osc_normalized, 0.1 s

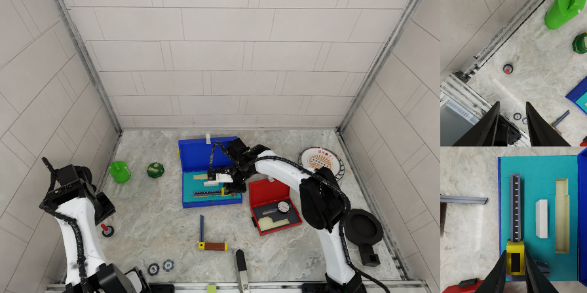R 353 31 70, -3 43 -90, 100 8 0, 26. L 194 435 176, 22 17 -96, 71 -71 3, 41. Camera -122 66 886, 65 -1 -76, -1 -100 1

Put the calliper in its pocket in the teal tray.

[0.000, 0.001, -0.009, 0.000, 0.000, 0.000, 0.58, 0.000, 0.000, 0.000, 0.000, 0.000, 0.000, 0.06]
